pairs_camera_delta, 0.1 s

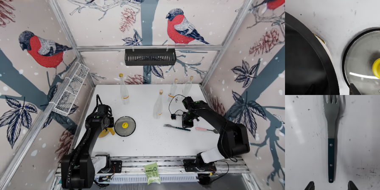R 306 216 852, -6 63 77, 20 -75 63, 44. L -246 207 843, -5 29 96, 99 -8 8, 44. Camera 879, 0 -64 -77

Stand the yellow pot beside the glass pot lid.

R: position x=+0 y=+0 z=+0 rotation rx=+0.1 ry=+0.0 rz=+0.1 grip=+1 | L: position x=+0 y=-9 z=+2 rotation rx=+2.1 ry=+0.3 rz=+0.4 grip=+1
